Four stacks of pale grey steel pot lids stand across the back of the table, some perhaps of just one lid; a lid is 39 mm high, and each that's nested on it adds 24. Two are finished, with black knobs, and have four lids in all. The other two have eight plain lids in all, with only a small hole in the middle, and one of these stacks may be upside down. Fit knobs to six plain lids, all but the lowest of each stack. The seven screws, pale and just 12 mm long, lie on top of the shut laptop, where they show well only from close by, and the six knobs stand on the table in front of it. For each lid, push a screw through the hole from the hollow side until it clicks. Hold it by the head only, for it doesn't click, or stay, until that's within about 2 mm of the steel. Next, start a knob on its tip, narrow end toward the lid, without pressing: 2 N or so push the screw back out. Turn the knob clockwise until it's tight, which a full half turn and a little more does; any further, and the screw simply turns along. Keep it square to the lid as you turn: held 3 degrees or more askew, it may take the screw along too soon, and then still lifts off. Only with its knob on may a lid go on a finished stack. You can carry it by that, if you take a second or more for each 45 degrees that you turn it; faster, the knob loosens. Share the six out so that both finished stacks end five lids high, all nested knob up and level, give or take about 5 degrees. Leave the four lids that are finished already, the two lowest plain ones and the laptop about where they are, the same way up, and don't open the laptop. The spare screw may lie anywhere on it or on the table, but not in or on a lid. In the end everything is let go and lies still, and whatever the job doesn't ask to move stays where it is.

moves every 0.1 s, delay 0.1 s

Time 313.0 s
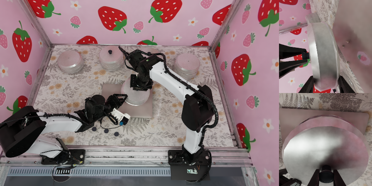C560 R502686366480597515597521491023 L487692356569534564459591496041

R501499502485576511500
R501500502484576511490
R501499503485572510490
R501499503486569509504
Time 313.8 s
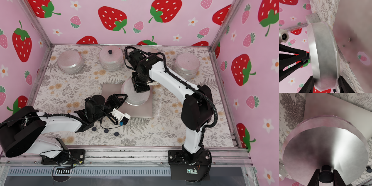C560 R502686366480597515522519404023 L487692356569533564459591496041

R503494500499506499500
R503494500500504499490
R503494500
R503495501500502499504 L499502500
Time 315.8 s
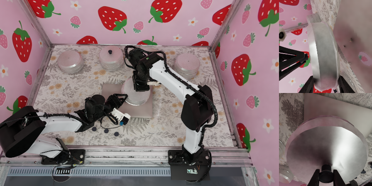C560 R503684366481597515514518403023 L488691355570533564460591497041

hold
R500500499500500500490
hold
R504495494498498498504
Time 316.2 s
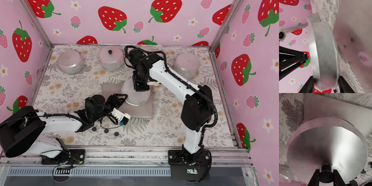C560 R503684366481597515514518403023 L488691355570533564460591497041

R508489488496496495500
R507481484498484494490
R504476483501473493490 L500501500
R501483479503458492504 L494500508500497500490
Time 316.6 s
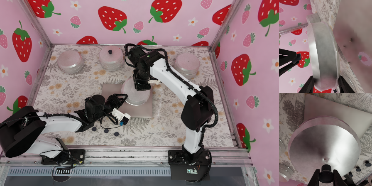C560 R504679364483598514520517404023 L488691355570533564460591497041

R499488477505447491500 L488499516500495499490
R498495476507441490490 L474499534500489499490
R497495477508437491490 L463499550501483499490
R495496478510436493504 L458499559501480500490
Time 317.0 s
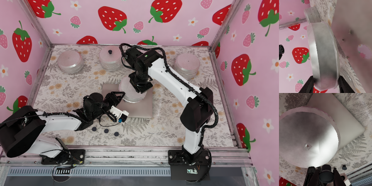C560 R502677358486598510563517424023 L482692361564534569460591493041

R495497478510435494500 L459496561501480499490
R496500478510435495490 L468493550502485499490
R496502479510435495490 L477494537502489499490
R495506479510435495504 L490496520501495499490
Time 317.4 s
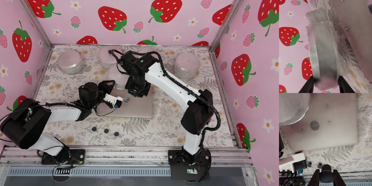C560 R500678351488599507596514476023 L470693379548535580461591484041

R493507479510435496500 L497497511
R492509479510434497490 L500497507
R492510480509434498490 L500497506
R493513480509434498504 L500497506
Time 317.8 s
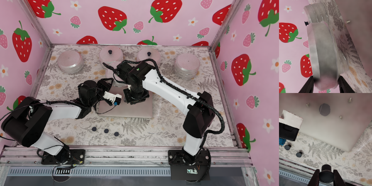C560 R499682343491599505592507538023 L468693381546535582461591484041

R492515480508435498500 L500497505
R491518479508435499490 L500498503
R490519479507435499490
R490521479506434500504
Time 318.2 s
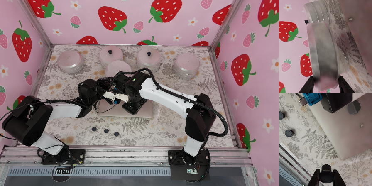C560 R498689336494600503552500585023 L468692383546534582462591484041

R489522479506434500500
R488527479505435501490
R488530478505435501490
R488533479504438502504
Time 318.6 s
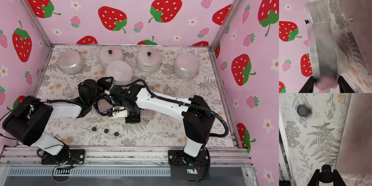C560 R496698328498600502491497600023 L468692383546534582462591484041

R488535480503441502500
R490535484501453502490
R491534488500465502490
R495532492499478501504
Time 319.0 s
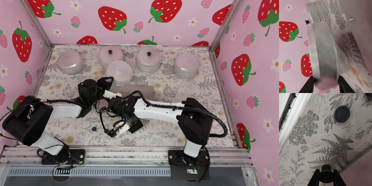C560 R495709322498600503442496581023 L468692383546533582462591484041

R497529494498487500500
R499521494498493500490
R501516494498496500490
R504512493497497499504
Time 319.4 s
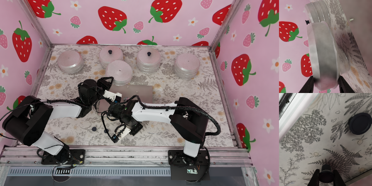C560 R494716321498600503432496574023 L468692383546533582462591484041

R506510492497497498500
R505508492497498498500
R505508492497498498490
R504507493497498498490
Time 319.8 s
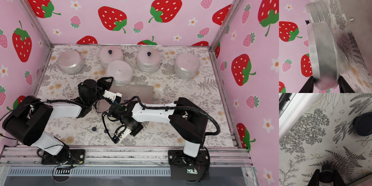C560 R495717321499600503432497573023 L468692383546533582462591484041

R504507493497498498504
R504507493497498499500
R504506493497498499490
R503505493497499499490
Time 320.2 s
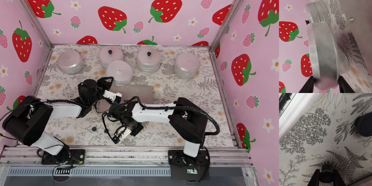C560 R496718321500600503431498572023 L468692383546533582462591484041

R500503495497499500504
R499502496
R499501497498500501490
hold
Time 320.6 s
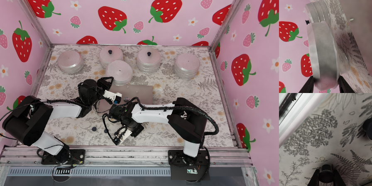C560 R496719320501600501430500572023 L468692383546533582462591484041

R500500499499500500504
hold
R500499501500500500490
hold
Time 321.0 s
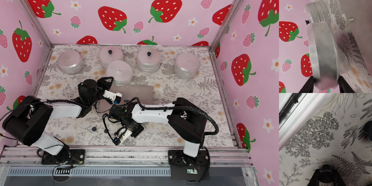C560 R496719319500600500430500572023 L468692383546533582462591484041

R500499501501500500504
R500499501501500500516 L495502500496499502490
R500499501500500500515 L490504501493498504490
R500499501501501500510 L481488509492495504490
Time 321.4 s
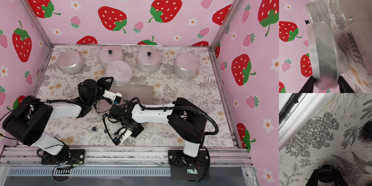C560 R496719319500600500430500571032 L467693383546535582462591482041

L475466516494493503490
R502499500500500499500 L471443523498491501490
R505499499499500498500 L469435525499490501490
R508495499500500496500 L470440523498491501490
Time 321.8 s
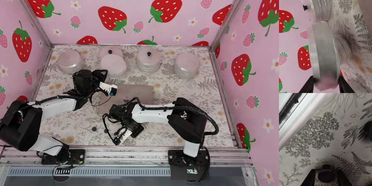C560 R496719319500600500430500571036 L460681390538538585462590477041

R511491499500500495500 L470446521497491502490
R509480504504503495500 L477455516499493501490
R505470511507506496500 L485458512502495499490
R494463522515517500491 L493475504
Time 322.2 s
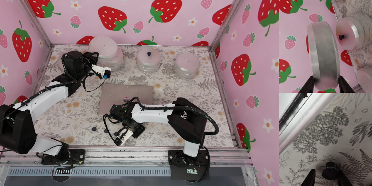C560 R499718319505600499431504572036 L452662400530534589466591477041

R488462530521528503491 L496488500
R481466536527540508495 L497495498
R477471541530548512500 L498496498
R476476542531553516500 L498494498
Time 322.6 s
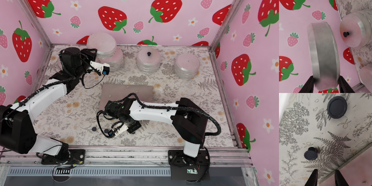C560 R494709326504599516450489586029 L451659401529534590467591477041

R475480543532556519500 L498493498
R476485543531556522500 L498492499
R477486542532556525500 L498492499
R477486542533555530500 L499492499
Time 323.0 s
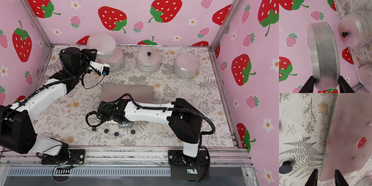C560 R488705336506592540498460592029 L451659401529535589466591475041

R476485542534553533500 L499494499
R476486542534551537500 L499495499
R476486542535549540500 L499497500
R476487541536547543500
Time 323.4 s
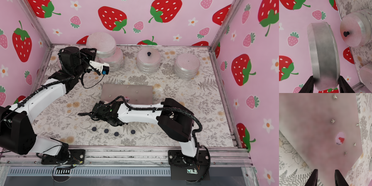C560 R483705346511579560550443566029 L451657401529534590467591476041

R475487541537545545500
R475488540537543548500
R476489539538540550500
R479492536536537549500
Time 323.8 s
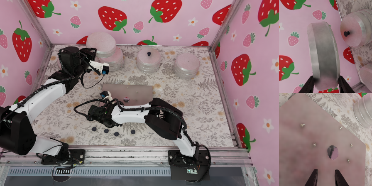C560 R478707356514563577586454521028 L451657401529534590467591476041

R481495534535534548500
R485499527529527540500
R489502521523521532500
R495501514515514520500
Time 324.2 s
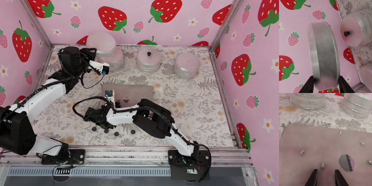C560 R473712362518548586598487487028 L451657401529534590467591476041

R499500510509509512500
R500495508507506507500
R500492508507504505500
R500492508507504504500
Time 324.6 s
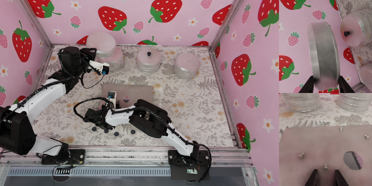C560 R473714363519546587598497480028 L451657401529534590467591476041

R500493507506503503500
R501493507506503503500
R501492507506503503500
R501493507506503502500
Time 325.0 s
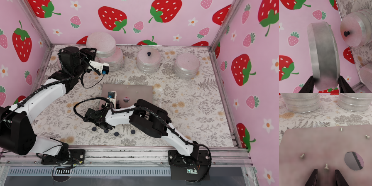C560 R473714364519545587598499480028 L451657401529534590467591476041

R501495505504502501500
R500497502503501501500
hold
hold
